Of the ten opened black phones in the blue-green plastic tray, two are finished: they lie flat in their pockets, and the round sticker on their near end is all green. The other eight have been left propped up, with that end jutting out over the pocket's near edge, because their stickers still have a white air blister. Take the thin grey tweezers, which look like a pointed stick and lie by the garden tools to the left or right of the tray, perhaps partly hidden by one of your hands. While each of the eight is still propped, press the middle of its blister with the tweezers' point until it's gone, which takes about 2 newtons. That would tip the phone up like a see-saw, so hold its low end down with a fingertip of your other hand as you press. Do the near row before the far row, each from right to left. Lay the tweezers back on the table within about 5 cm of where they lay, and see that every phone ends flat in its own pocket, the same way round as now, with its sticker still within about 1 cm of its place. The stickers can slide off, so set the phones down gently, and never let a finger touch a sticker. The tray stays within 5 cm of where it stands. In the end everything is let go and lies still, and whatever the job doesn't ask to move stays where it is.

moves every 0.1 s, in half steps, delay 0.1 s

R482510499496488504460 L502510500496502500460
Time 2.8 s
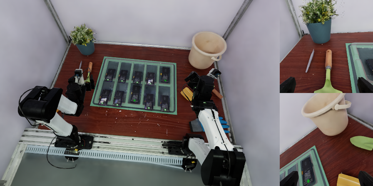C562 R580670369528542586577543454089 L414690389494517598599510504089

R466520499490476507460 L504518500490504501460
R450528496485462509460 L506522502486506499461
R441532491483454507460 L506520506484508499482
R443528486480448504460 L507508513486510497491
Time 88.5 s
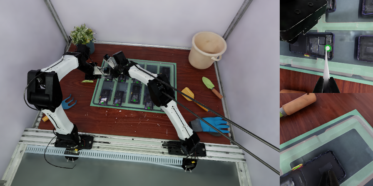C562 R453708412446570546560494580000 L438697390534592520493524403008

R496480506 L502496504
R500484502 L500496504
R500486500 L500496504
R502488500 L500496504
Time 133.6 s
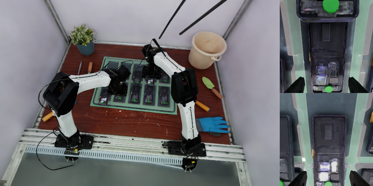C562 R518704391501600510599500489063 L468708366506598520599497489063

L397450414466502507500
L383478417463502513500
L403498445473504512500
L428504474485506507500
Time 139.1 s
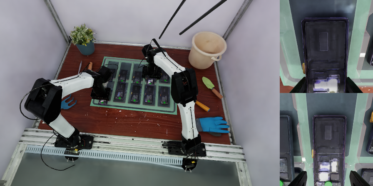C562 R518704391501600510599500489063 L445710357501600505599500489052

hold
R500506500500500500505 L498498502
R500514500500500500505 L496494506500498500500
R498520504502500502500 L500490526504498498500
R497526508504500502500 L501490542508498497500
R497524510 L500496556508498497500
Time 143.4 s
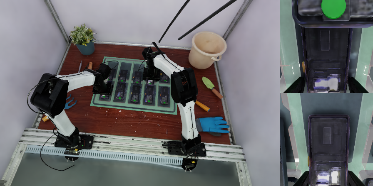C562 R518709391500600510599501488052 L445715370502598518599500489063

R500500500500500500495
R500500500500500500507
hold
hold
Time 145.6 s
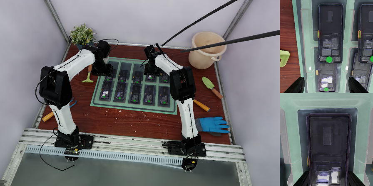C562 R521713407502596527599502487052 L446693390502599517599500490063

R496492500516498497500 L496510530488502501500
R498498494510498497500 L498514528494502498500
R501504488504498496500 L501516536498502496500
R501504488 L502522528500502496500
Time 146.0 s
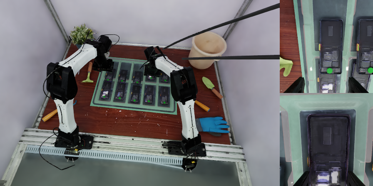C562 R521713407502595532599502488052 L447693398501599516599501489063

R501502488 L504528524502502496500
R501502486 L500528506498502498500
R501502486 L496528496494502498500
R501502488 L493528489492500499500
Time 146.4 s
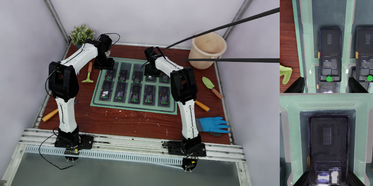C562 R521713407502595532599502488052 L447694401502598519599500489063

R501502486 L493528489490500499500
R501502488 L495526490492500499500
R501502488 L495522492492500499500
R501502488 L495522492492500499500
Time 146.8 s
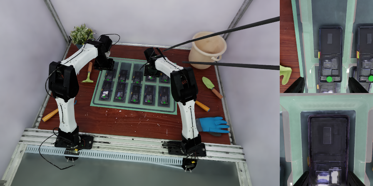C562 R521714407503594534599502488052 L447694401502598518599500489063

R501500490 L495522492492500499500
R499500492 L495520492494500500500
R499500492 L496514494
R499500492 L500506496
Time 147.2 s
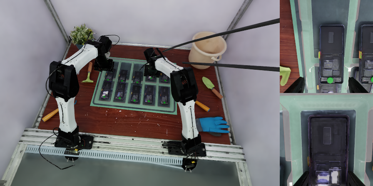C562 R521714407503594534599501489052 L447697400502599516599500489063

R499500492
R500500494
R500500496
hold
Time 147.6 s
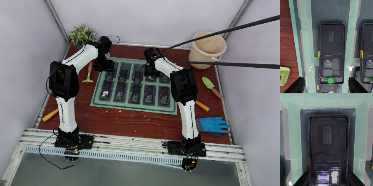C562 R521714406503594534599500489052 L447697400502599515599500489063

hold
hold
R500500498500500502514
R500500498500500500510
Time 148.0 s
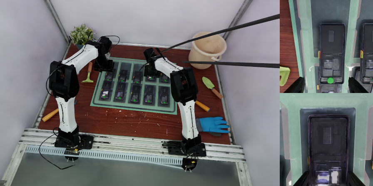C562 R521714405504594533599500489054 L447697400502599515599500489063

R498496504502500502505
R499494514506502502500
R499494516508502501500
R499494516506502502500
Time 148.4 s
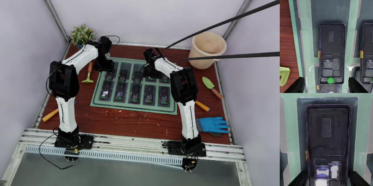C562 R521714403503595530599500489063 L447697400502599515599500489063

R499484516508502501500
R499472518510502503500
R505434514516502503500
R511396509520502500500
R491372491520504496500
R472370474515506493500
R435420459505504492500
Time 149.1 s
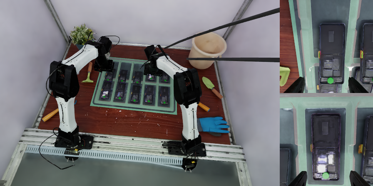C562 R521703402504594535599500488063 L447697400502599515599500489063

R410468449495502490500
R408504457494504494500
R412528473496506498500
R429540494500508502500
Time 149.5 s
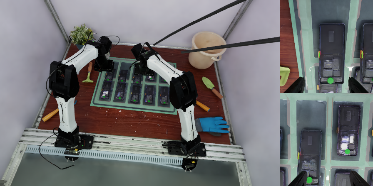C562 R505695394504593535600499492063 L447697400502599515599500489063

R439536511507508508500
R459526519509508507500
R470520526511506509500
R486522521506504506500
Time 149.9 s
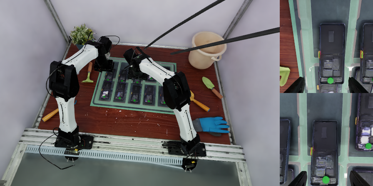C562 R498700392504594534600500490063 L447697400502599515599500489063

R495526510502504500500
R498528506
R496524506
R496522506
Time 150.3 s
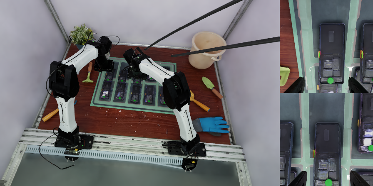C562 R497700393503594535599501489063 L447697400502599515599500489063

R496522506
R496522506
R496522506
R496518506
R496508506
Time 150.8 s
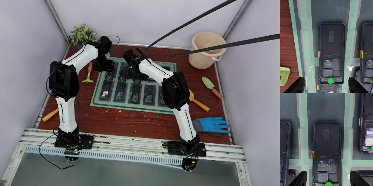C562 R497703393504594534599500489063 L447697400502599515599500489063

R496498506
R498496504
R498496502
hold
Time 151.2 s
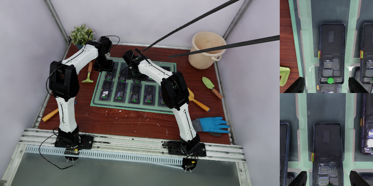C562 R497704393504594535599500488063 L447697400502599515599500489063

hold
hold
R500504500500500500505
R500512500500500500505
R496518502502500502500
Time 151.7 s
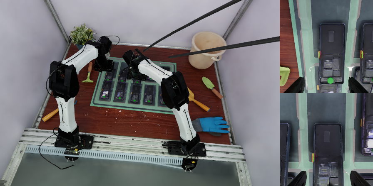C562 R496704394504594535599500488065 L447697400502599515599500489063

R496524504
R496524504502498502500
R496522504
R500520498500500500500
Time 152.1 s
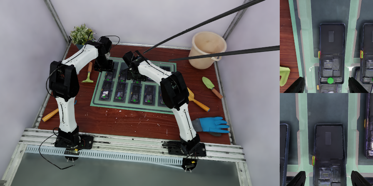C562 R496706394503593536599501488067 L447697400502599515599500489063

R504516494498500498500
R504512496
R504510496
R502508496
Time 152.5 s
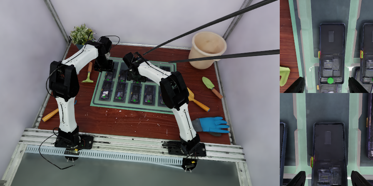C562 R496708394503593536599501488067 L447697400502599515599500489063

R502508496
R502508496
R504508498
R504508498
R504508498
R502504498
hold
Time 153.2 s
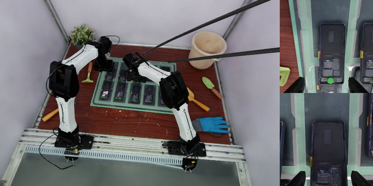C562 R496709393504593536599500488067 L447697400502599515599500489063

hold
hold
R500500500500500500495
R500500500500500500495
R500498500500500500494
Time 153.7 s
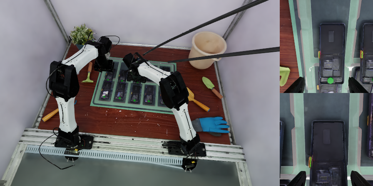C562 R496709393504593535599500488064 L447697400502599515599500489063

R500498500500500500494
R500500500500500500494
R500500500500500500494
R500500500500500500494
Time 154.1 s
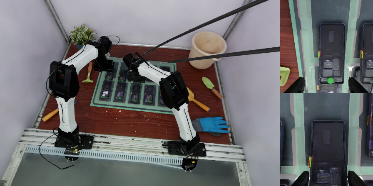C562 R496709393504593535599500488056 L447697400502599515599500489063

R500500500500500500494
R500498500500500500494
R500498500500500500495
R500500500500500500495
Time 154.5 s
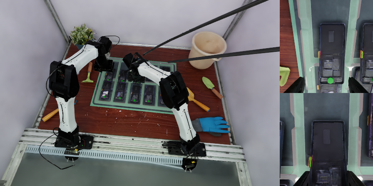C562 R496709393504593535599500488052 L447697400502599515599500489063

R500500500500500500507
hold
hold
hold
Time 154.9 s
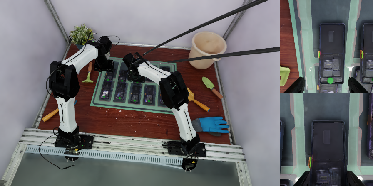C562 R496709393504593535599500488052 L447697400502599515599500489063

R500496502
R502492504
R504486524502500500500
R507480544506502502500
R509482561510502501500
R513484567512502499500
R514488571514502499500
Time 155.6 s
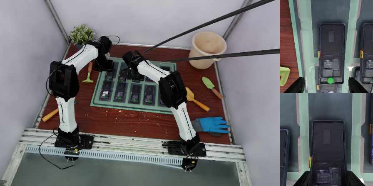C562 R495708398503593538599501488052 L447697400502599515599500489063

R510490571518500499500
R507492560520500498500
R504492556522500500500
R500488546524500502500
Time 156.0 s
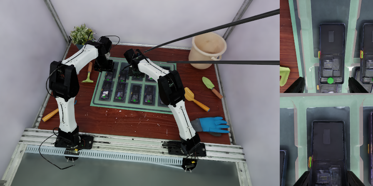C562 R497709406505590543599501487052 L447697400502599515599500489063

R497488536524500502500
R498494520522500500500
R493488515522498500500
R493480513522498502500
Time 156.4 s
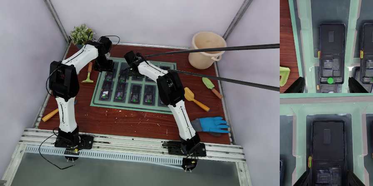C562 R497713408506587549599501487052 L447697400502599515599500489063

R495476508520498502500
R496482506516498503500
R498490504512498501500
R502496498506498500500
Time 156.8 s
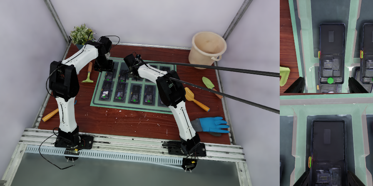C562 R497713408506584555599501487052 L447697400502599515599500489063

R504502494502496500500
R504500494
R504500494
R504500494
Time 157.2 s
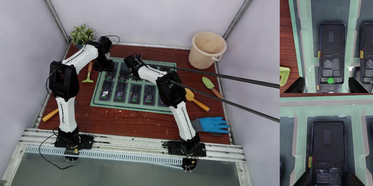C562 R497713408507582557599501487052 L447697400502599515599500489063

R504500494
R504500494
R504500494
R504500494
R504500494
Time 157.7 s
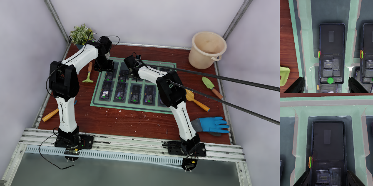C562 R497713408506582557599501488052 L447697400502599515599500489063

R504500494
R504500494
R503500492
R502500494
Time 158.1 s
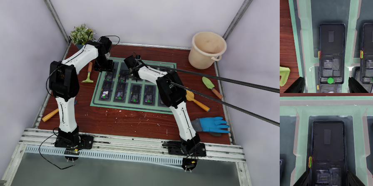C562 R497713408505582557599501489052 L447697400502599515599500489063

R502500494
hold
hold
R500498498498502500514 L506500500500500500505
R500498500500502500510 L514500499500500500505
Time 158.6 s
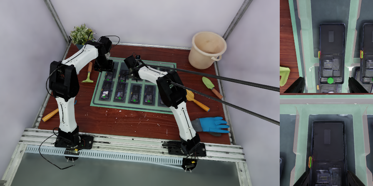C562 R497714407505583556599500490054 L447697400502599515599500489064

R498482506504502502505 L512500499
R497472512508502503500 L508500499
R489420519517500513500 L524492498
R482370525528500522500 L542484497500500502500
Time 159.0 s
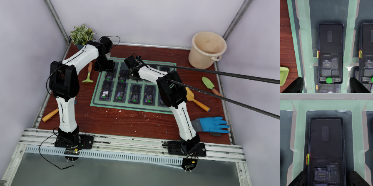C562 R497714406505584554599500490062 L447697399502599515599500489067

R500342522534498525500 L572484494
R518336519538498527500 L592492491498498504500
R548382504528498520500 L598512496498496502500
R570428499519498513500 L595526505500494500500
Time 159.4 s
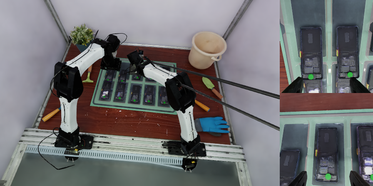C562 R500697404498579561599510491062 L460692399505598518599498486067

R583460487513496507500 L567544507502492500500
R589472479508494503500 L543556509502492500500
R590464477510494503500 L516556505500492502500
R591456479510492503500 L502560502496494506500
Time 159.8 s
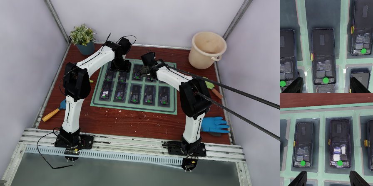C562 R517695396497582557599510490062 L473696398507598519599496487067

R590456477510492503500 L494554496493496509500
R592460477510492501500 L490548497493498509500
R592466471508490499500 L487542493493498509500
R594470467506490500500 L487538491493498509500
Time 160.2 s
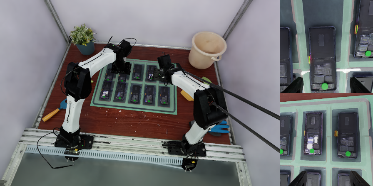C562 R535693388497583555599511490062 L473700398506598518599496488067

R596470468506490498500 L489532493495498508500
R598468472506490498500 L492528497494498506500
R591472481508492493500 L492526499496498506500
R585480487507494491500 L492524501496498506500
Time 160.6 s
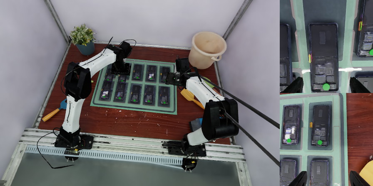C562 R553690379497585553599510489062 L472701397505599516599497488067

R570486499507494489500 L494524498496498506500
R561486507509494489500 L494524500496498506500
R547482514511496489500 L494522500496498506500
R537480517511496489500 L494516500
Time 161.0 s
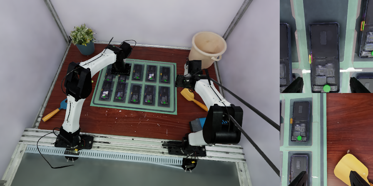C562 R565691375500586551599507488062 L472703397504599515599498488067

R528476522513498489500 L496506500
R526474524515498489500
R518474527515500491500 L500496500
R514474527515500493500 L500496500
